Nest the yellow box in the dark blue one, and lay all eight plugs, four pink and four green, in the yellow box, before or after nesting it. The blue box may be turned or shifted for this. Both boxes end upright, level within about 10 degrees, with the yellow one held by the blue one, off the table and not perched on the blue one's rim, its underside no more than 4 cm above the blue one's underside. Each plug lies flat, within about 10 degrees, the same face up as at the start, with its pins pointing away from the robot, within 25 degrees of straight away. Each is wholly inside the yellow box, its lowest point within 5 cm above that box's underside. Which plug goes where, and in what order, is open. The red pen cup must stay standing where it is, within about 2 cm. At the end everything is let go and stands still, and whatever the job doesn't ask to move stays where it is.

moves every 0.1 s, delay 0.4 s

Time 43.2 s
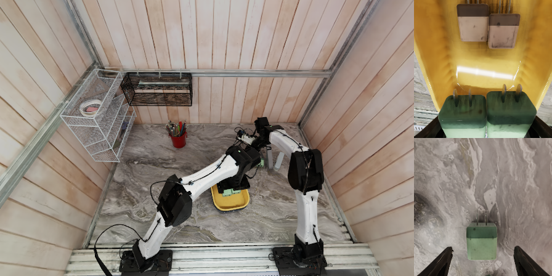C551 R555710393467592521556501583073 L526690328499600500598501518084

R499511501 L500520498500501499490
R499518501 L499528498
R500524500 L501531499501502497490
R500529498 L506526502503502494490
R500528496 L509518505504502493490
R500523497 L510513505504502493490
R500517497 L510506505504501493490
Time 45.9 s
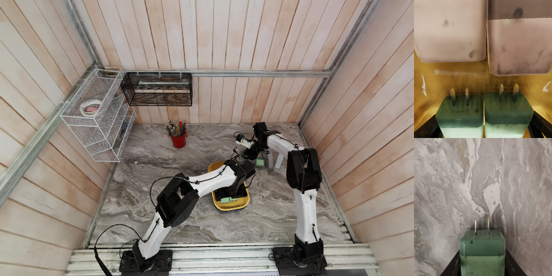C551 R555719393467592521557501582042 L526711328502600501599498515092

R500473500500502500490 L500471500501509500500
R500457500500505500490 L500456500502517500500
R499433502501511500490 L494441502504530500500
R498413505504515501490 L485434502505541500500
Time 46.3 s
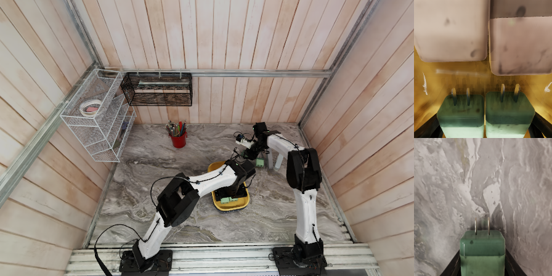C551 R555719393467592521557501582042 L526710327501600500599499515092

R495406501505518501490 L465442504507550500496
R494411494504519501490 L452448508508556499500
R490435481501519501490 L435463515509559498500
R487457471499519501490 L427477519509562497500
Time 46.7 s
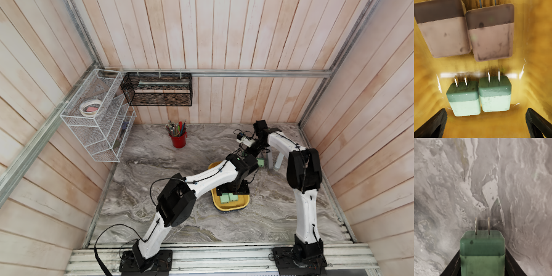C551 R556713393470593520562503578042 L527700328502600501600498498092

R481477459498520500490 L426489520508564495500
R476488452499521500490 L432491521508567492500
R470490449502523501490 L443496520508569489500
R466488451505525502490 L451501517508570488500
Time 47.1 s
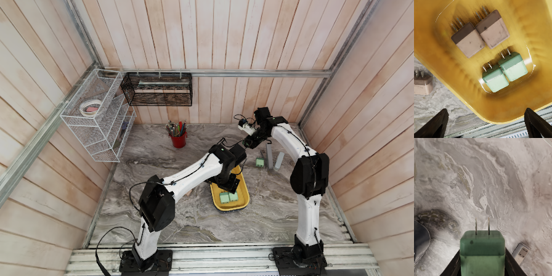C551 R554691394473592530573499569042 L516687330505600504590497457089

R465485452507527502490 L466520511506572487500
R464486453508529503490 L477535507505574486500
R470490460508529503490 L493549502504571486500
R476494467507528503490 L504557502503566486500
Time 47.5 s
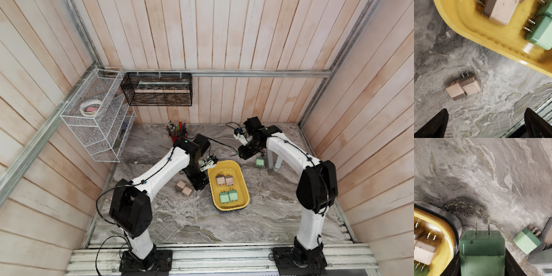C551 R544691373481595527584501554042 L486686337510599502549497413089

R488496483506524502490 L510549502503552487500
R495496493506520502490 L510535502503539488500
R500492502506514502490 L508515504505524490500
R502490505506509502490 L507505503504514492500
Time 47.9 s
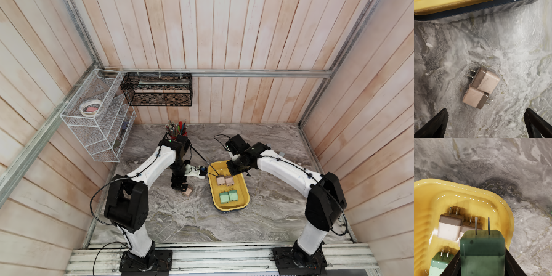C551 R531691353488594531593500537042 L475698339517598492488494401089

R501488506506505502490 L505501500502507494500
R501488505505503501490 L504501498500504495500
R500487505505502501490 L504501497500502496500
R500487505505501501490 L503501497499501496500
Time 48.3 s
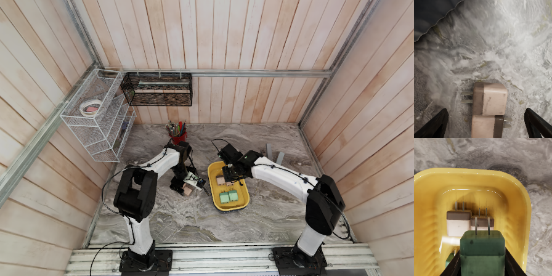C551 R528694349494594534598499521042 L476709340519597486453496412089

R499487504504501501490 L502500497499501497500
R499489504503501501490 L502499498
R498493503 L501499499
R498496503
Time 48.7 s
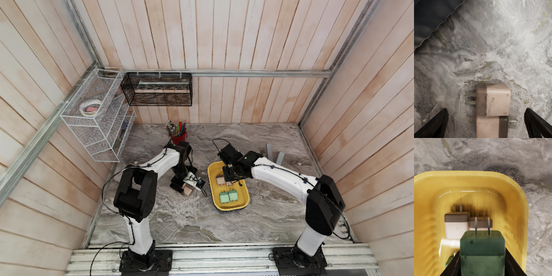C551 R529694349495593536598499518042 L477710340521597486449499414089

R498497502
hold
hold
R500502499
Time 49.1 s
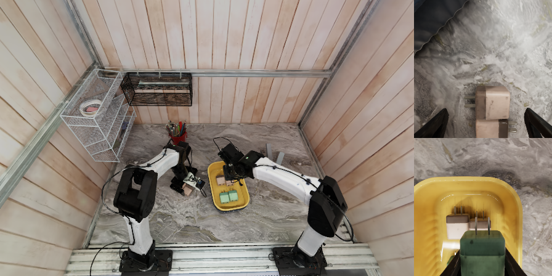C551 R529691350494592538599499517042 L478710340523596485448499415089

R501502499
R500502499
R500502499
hold
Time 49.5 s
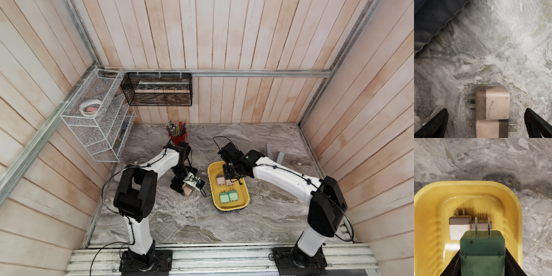C551 R528690350494592539599500517042 L478710340523596485448499415089

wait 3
R500505498500499501490 L499502500
R500509496500499502490 L499505500
R500517493500499505490 L499512500
R501525490499498506490 L499518501
R499526491500498508490 L499521502
R496524496501499510490 L500522503
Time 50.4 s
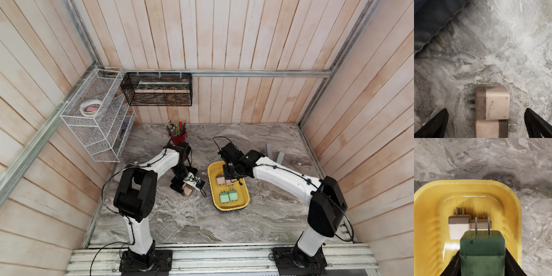C551 R528690350494592539599499517042 L478710340523596485448499415089

R494518501502499509490 L500519504
R495514503502499508490 L500515504
R494508504503499506490 L500510504
R496507503502499505490 L500507503
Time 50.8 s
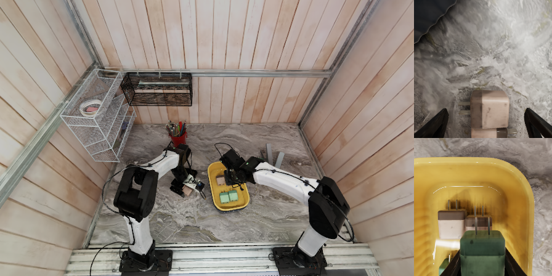C551 R530698347493593537598500518042 L477713339523596485448499415089

R499506502501500503490 L500507502
R500505501 L499507501
R501505499 L499506501
R502506498 L499503500
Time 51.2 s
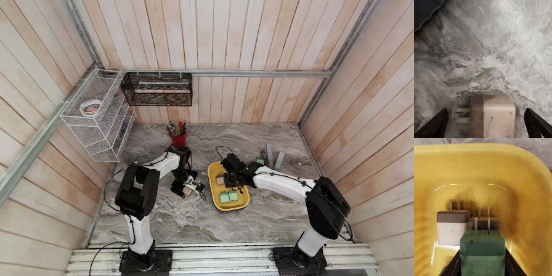C551 R528703347487591538598506519042 L477716339523596486448500415089

R503506498
R503506499
R502505498
R502503499
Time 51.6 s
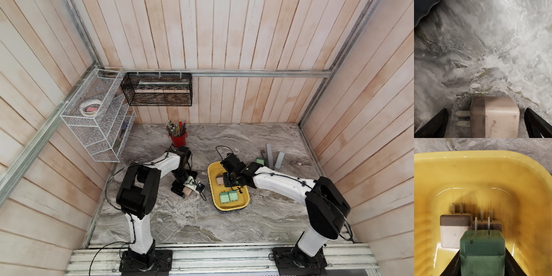C551 R527703347486591540598507519042 L477718340523596485448499415089

R502502500
R502502499
R502502498
R502502498
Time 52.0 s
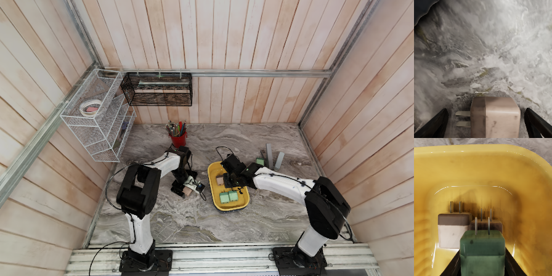C551 R527704347485591539598507519042 L477718340523596485448500415089

R502502498
R502502498
R502502498
R502502498
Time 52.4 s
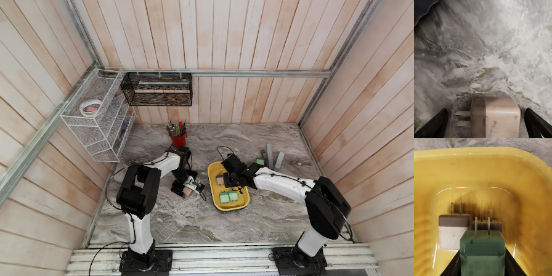C551 R527704347484590540598509519042 L477718340523596485448500415089

R502502498
R502502498499500499514 L500500500500499500460
R502502498499500499507 L500500500500499500460
R502502498499500499506 L500500500500499500460
R499499501 L500500501500500500460
R497496503 L500500501500500500460
R497496504 L500500501500500500460
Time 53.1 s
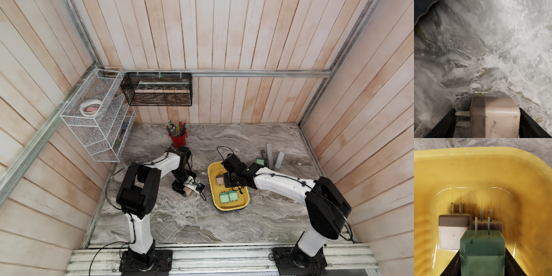C551 R528704347485591539598508519046 L477718340523596485448499415066

R497491503
R496486503501499501500
R496471504499495500500 L500494500
R496457504497492500500 L500489501
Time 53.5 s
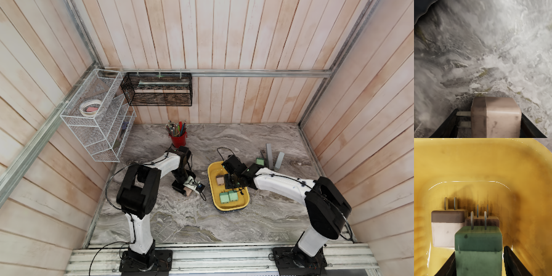C551 R529705346486592538598507519049 L477718340523596485448499415062

R502449510494484499500 L500472501500496500490
R511449511490477496500 L500455501501493500490
R524464517486471492539 L506435502502487499490
R531481520483467489539 L510421500503482499490
R535502520480465486522 L526426493501477499490
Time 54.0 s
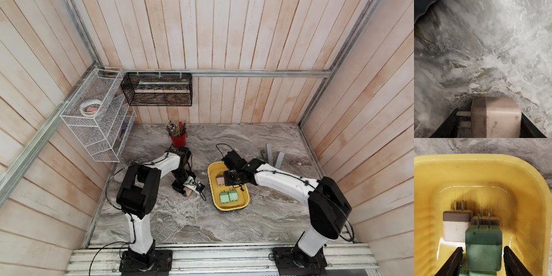C551 R528698348484592535597508522049 L477718339523596484448498415062

R537511517480465486500 L539438485499474499490
R534508516484465487500 L559458475497473500490
R533504516487466489500 L570469474497471500490
R536501523494465487500 L575476478499468499490
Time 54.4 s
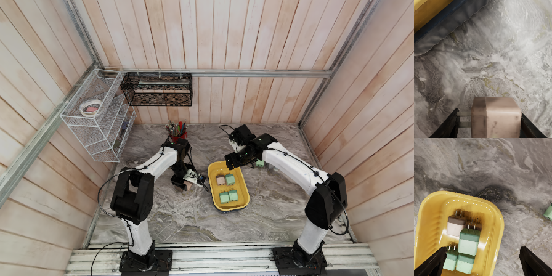C551 R535683360482595526591506541086 L478702342525596490459501409062

R541502529499464486500 L575478484501466499490
R546514529500461481500 L564488492502467498490
R549524530500459477500 L554498499502469498490
R545544519493457473500 L535506504502475498490
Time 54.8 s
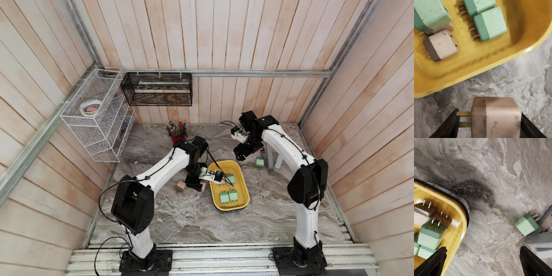C551 R546684372489599512577501564087 L497690334525597493478498402062

R540558511486456470500 L523506508503480497490
R532562503482460471500 L516500511504487496490
R527560498481465473500 L511498509504492496490
R519542497486473479500 L509498506503496497490
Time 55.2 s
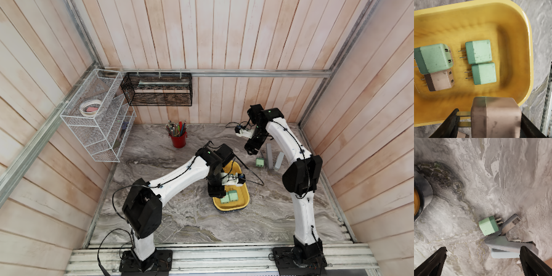C551 R560687383501599513551489585087 L515689326524597497503496400062

R513527496490480485500 L508498505503498498490
R506515496494487491500 L507498504503499498490
R502511496495491494500 L507498504503499498490
R500509496495494496500 L507498503503500498490
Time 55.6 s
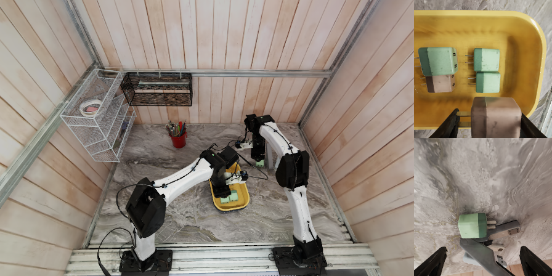C551 R570705385524597501516495598087 L518690328524597501516497401062

R499508495496496497500 L505498502
R498508495496497497500 L503499501
R498509495496497497500
R498509495496498498500
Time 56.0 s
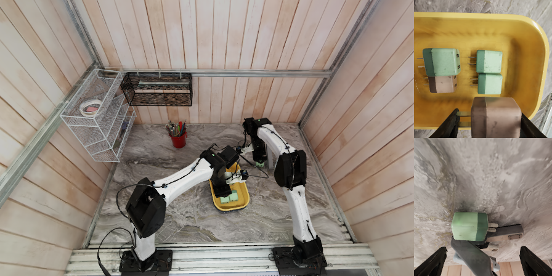C551 R573708385531595501505497600087 L519690329525597503518498402062

R499507495497498498500
R501502496
R502499497
R501498498
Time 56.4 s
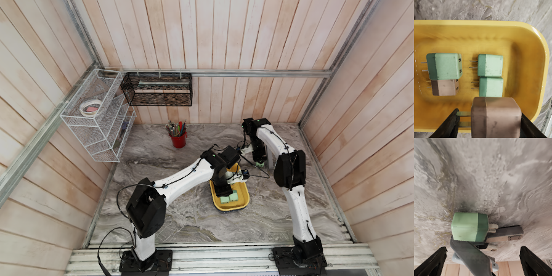C551 R573709385533595501503498600087 L520690329526596504518500402062

R501498498
R500498499
R500498499
R500497500
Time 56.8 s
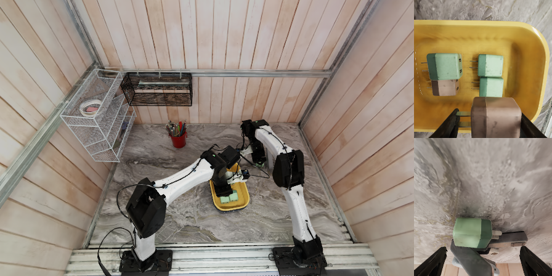C551 R572711384534594500501500600087 L520690329526596505518500402062

R500497501
R500497501
R500497501
R500499500 L500503499
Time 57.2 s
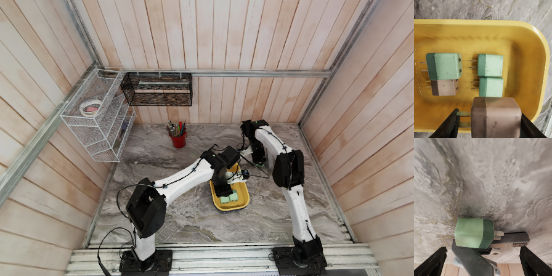C551 R573711384535594499501501600087 L520690329526596504518500402062

R501502499500501501500 L500507499
R503509498 L500515499
R505513500 L501521500
R506515502503501501500 L502524502
R505510507505501502500 L505524504503500498490
R504502511507501503500 L506519506503500498490
R503498512507501503500 L507516506503500498490
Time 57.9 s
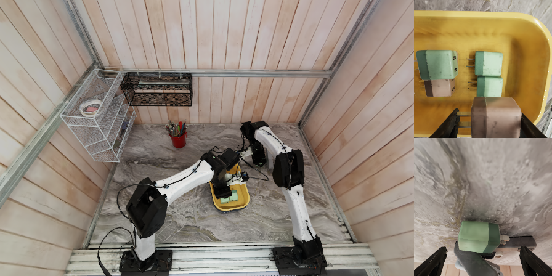C551 R573714381536593496501504600087 L519694328525597503517499402062

R503498510506501503500 L507512506
R502497508505501502500 L506510505
R502497507504501502500 L504508504
R502497507503501502500 L503506504
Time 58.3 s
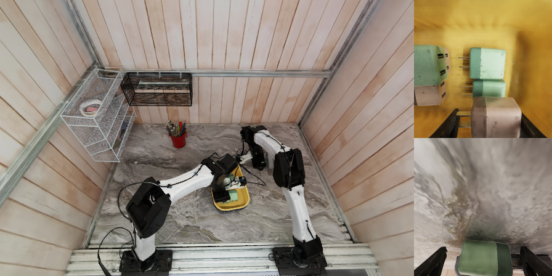C551 R574719380536593495501505600087 L519701327525597504517499401062

R502496507503501502500 L501505503
R502496506503501502500 L501505502
R502496506503501502500 L501505502
R500496504502501502500 L500505502
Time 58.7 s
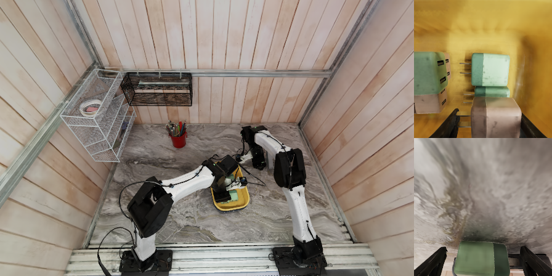C551 R574719381536593497501503600087 L520703328526596505517501401062

R499496502 L500504501
R498496501 L500502501
R499496501
R499497501
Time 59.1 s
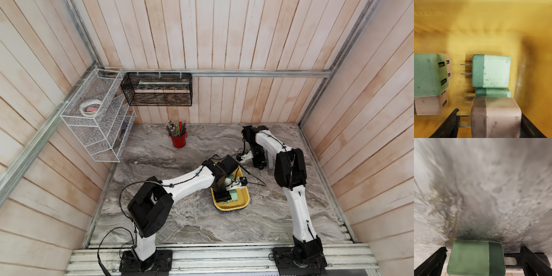C551 R575719382535594498501502600087 L520703328526596505517501401062

R499498501
hold
hold
hold
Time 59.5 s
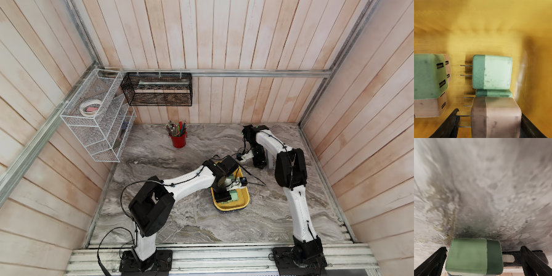C551 R575719382535594498502501600087 L520704329526596505517501401062

R500500501500500500460 L500500500500500500514
R500500501500500500460 L500500500500500500508
R500500500500500500460 L500500500500500500506
R500500500500500499460
R500501500500500499460
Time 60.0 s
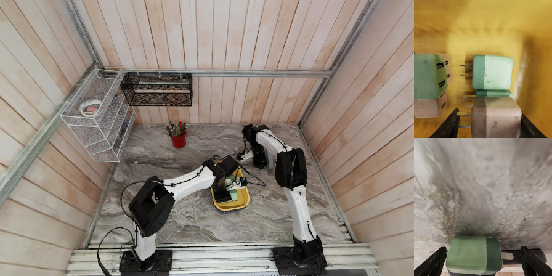C551 R575718382534594499502501600078 L520704329526596505517501401062

R500501499500500500460
hold
R498497499 L500495500
R497492500 L500490500
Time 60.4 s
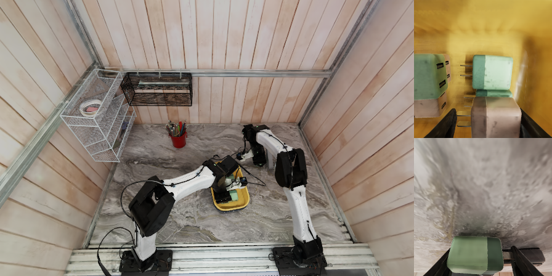C551 R575718383534594499502501600064 L520704329526596505517501401069

R492476501501499501490 L499475501500492500500
R488463502502498502490 L499460501500485500500
R481447500506496504490 L491450504501470499500
R475435498508493505490 L481445504501458499500
R470431489509491507490 L461455507501447499519
R467431484509489508490 L447465512501439499519
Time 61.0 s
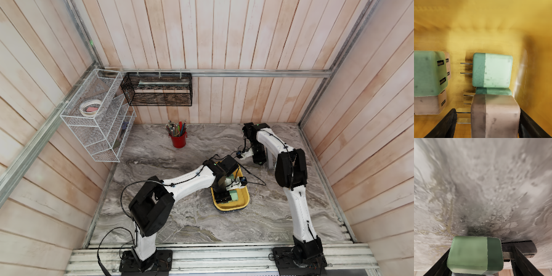C551 R574714384533594501502499600064 L520702329525597505521500402069

R465450465502489508490 L434481515501434499511
R464469451495489506490 L422495518500431501500
R462491435489489504490 L419501518500431501500
R460504426486489503490 L421501518501431500500
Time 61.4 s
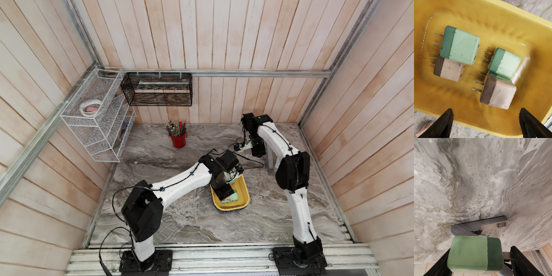C551 R567696385527595513496488599064 L515691330522597515555500417082

R460507423488491504490 L424501517502432500500
R460503424491492505490 L427502516503432500500
R461502428496494507490 L439513511503433501500
R461504432498495509490 L449524507503433501500
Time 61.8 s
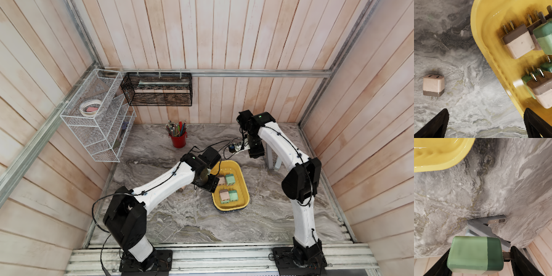C551 R556683371520597515484489598064 L493691336507597523595500469087

R466511445499496509490 L467536502502438502500
R471517458500497509490 L479545501502442502500
R480521477500499507490 L487538501502455502500
R486522489500500505490 L491526501504465502500
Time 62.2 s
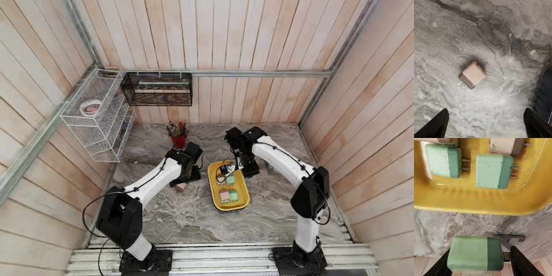C551 R545683348517598507472498596064 L474693342493597523596500529087

R489515498501502504490 L493510503504478502500
R492510500501502503490 L493502502504487502500
R493506499501501503490 L493499500502493503500
R495505498 L492498499501496503500
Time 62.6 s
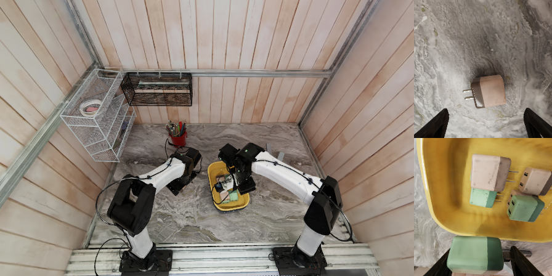C551 R537686331510599506465498594065 L468707342481597514566502575087

R497505497 L492498497500497503500
R497504496 L492498497500498503500
R498504497 L493498497499499503500
R498502498 L494498497
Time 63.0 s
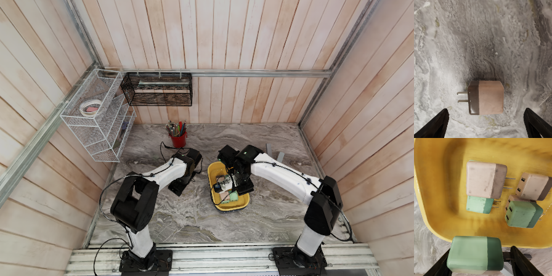C551 R535688331507599507466495594064 L468710343480597514552498586087

L495498497
L497498498
L499499498
hold
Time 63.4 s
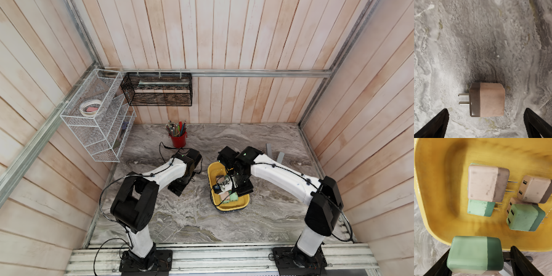C551 R535690331506600507466495594064 L467710343478597514550499586087

hold
hold
hold
hold
